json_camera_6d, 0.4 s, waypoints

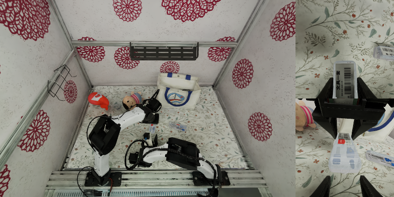R 32 249 871, 23 -61 76, 95 -2 -31, 48. L 39 153 909, 24 35 90, 96 1 -26, 36. Camera 886, 0 -64 -77
{"right": {"position": [0.032, 0.249, 0.871], "rotation": [-0.202, -0.795, -0.571, 0.952, -0.023, -0.306], "gripper": 0.048}, "left": {"position": [0.039, 0.153, 0.909], "rotation": [0.106, -0.935, 0.339, 0.965, 0.014, -0.262], "gripper": 0.036}}

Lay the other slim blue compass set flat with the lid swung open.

{"right": {"position": [0.027, 0.230, 0.867], "rotation": [-0.152, -0.791, -0.592, 0.964, 0.014, -0.266], "gripper": 0.048}, "left": {"position": [0.039, 0.153, 0.909], "rotation": [0.106, -0.935, 0.339, 0.965, 0.014, -0.262], "gripper": 0.000}}
